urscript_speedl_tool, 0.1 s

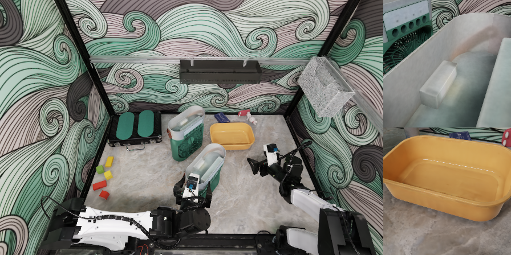R 319 761 465, -40 36 84, 91 5 41, 93. L 22 663 295, 25 20 95, 97 0 -25, 89. Camera 884, 1 76 65, 100 -1 0

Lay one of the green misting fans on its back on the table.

speedl(in_tool([0.065, -0.106, -0.030, 0.64, 0.10, -0.20]), a=5) # right
rq_move(0) # right
speedl(in_tool([-0.005, -0.088, -0.018, -0.65, -0.01, 0.15]), a=5) # left
rq_move(28) # left
